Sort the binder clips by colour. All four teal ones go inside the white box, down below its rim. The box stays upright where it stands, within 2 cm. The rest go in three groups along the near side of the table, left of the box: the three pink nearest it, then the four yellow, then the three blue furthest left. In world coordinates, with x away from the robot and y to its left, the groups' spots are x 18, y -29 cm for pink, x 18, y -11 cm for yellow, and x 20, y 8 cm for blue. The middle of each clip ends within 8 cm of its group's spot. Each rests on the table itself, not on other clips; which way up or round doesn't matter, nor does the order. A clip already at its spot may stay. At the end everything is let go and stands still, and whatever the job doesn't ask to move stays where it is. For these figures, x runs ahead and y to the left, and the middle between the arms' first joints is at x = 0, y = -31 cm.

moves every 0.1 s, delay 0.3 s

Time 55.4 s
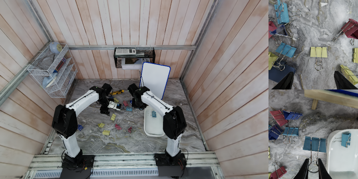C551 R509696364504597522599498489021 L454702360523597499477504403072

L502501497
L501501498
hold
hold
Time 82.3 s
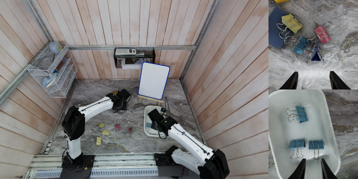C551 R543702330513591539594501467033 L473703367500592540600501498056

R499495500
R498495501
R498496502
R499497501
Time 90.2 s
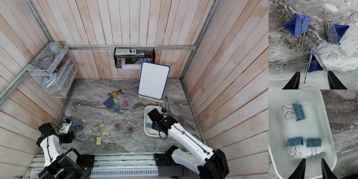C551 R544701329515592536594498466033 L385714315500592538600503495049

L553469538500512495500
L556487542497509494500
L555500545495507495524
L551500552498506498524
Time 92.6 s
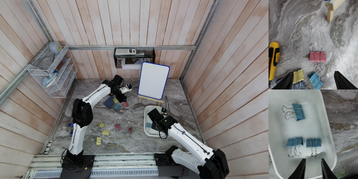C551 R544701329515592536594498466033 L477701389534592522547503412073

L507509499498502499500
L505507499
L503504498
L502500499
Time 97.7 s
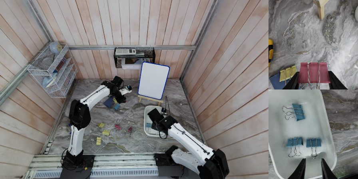C551 R544701329515592536594498466033 L477700383535592519547500412049

L501502501
L501502501
L501502501
L501501501
L501502501
L501501501
L501501501
hold
L501501501
L500502501
L500502501
L500502501
L499498487500499500490
L498494472500497500490
L497490450500494500490
L497478437502492499490
L498472435505489497490
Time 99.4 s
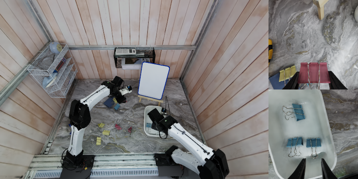C551 R544701329515592536594498466033 L478699383535592519547500412049

L498476437506486496490
L496487437505483497490
L494495437503481498490
L493497437503481499490
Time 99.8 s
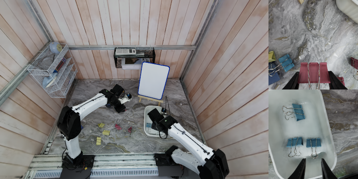C551 R544701329515592536594498466033 L477698360532593517551499414049

L493495438503480498490
L492503441503481498490
L492512443503481499490
L493536463503484499490
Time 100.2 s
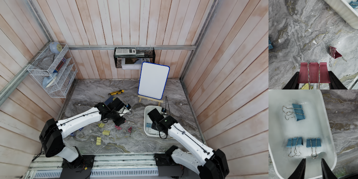C551 R544701329515592536594498466033 L477696335530593522561499420049

L495555483503486499490
L495558501503488498490
L499552508504491497490
L503535509505495495490
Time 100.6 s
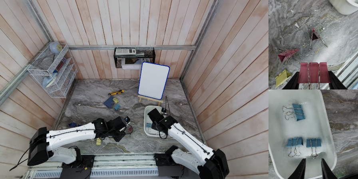C551 R544701329515592536594498466033 L476702314527593525567500426049

L503524509505497495490
L502511508505498496525
L499505506505498497525
R487501508500496500540 L497503504504498499522
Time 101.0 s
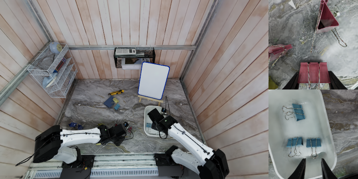C551 R544701329515592536594498466033 L474719313524594526573500431049

R475501516500492500540 L493504503503498501500
R455501529500484500521 L491491502502498501500
R442501538501477501500 L489479501
R435501541501471502500 L488460500
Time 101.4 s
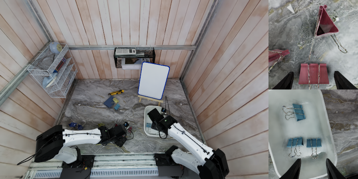C551 R543701329515592536594498467062 L476720315528592528573499432072

R434499541502468503500 L490444501
R435498539502465503500 L491448501
R436499537502463502500 L488461500501499504500
R438501534501462502500 L485484499500499507500
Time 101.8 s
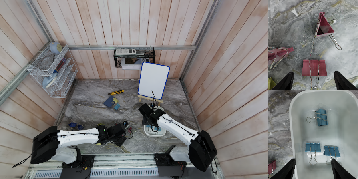C551 R530703339511593536598495483072 L475716314528592528573499432072

R438501532501461502500 L486497499499499507500
R437502531500461502500 L488501499500499506500
R437502531500460501500 L491501501501499504500
R434503531500460501500 L493501502501499503500
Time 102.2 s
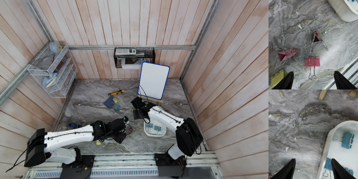C551 R510703353496593538598497519072 L477700315530591530574497432072

R433504531500460501500 L494500502501499503500
R433505529499462501500 L494500502
R435507526498464500500 L494500502
R446509518497471499500 L495501502
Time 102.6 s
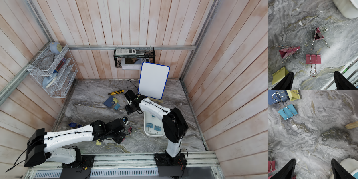C551 R492703366482592535586497552072 L475700315528591529574498432072

R457511509496477499500 L496501502
R476512496495484498500 L498500501
R488511490494490498500
R495511487494493498500
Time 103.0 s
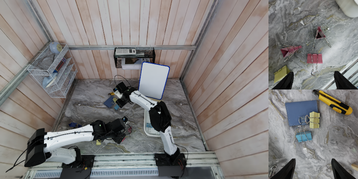C551 R473702380471591531567496574072 L474700315527592529574500433072

R495510490495495499500
R494510492496496500500
R494511492496496500500
R494510493497497500500
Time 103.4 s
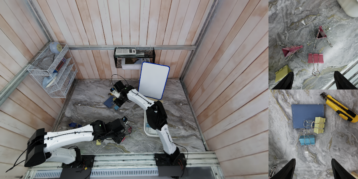C551 R470703380471592527561496579072 L474700315526592530574501433072

R496506495
R497501498
hold
hold
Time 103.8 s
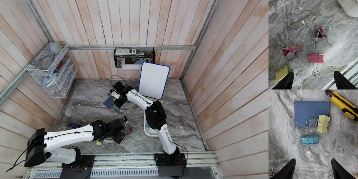C551 R469705378470593523559498581072 L474700315526592530574501433072

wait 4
R487503507500499500500
R473508512500498500500
R471524512
R479541504498498498500
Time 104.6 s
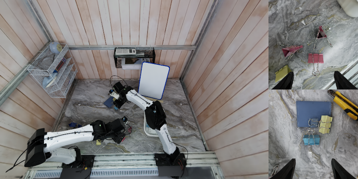C551 R468705378470592523558499581072 L474700315526592530574501433072

R493547497497499497500
R498541500
R500531500
R500523501
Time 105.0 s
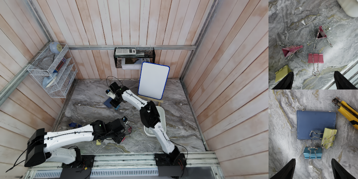C551 R460712382469592522556499583072 L474700315526592530574501433072

R499515502
R499512502
R500508501501500501460
R501505500501501501460
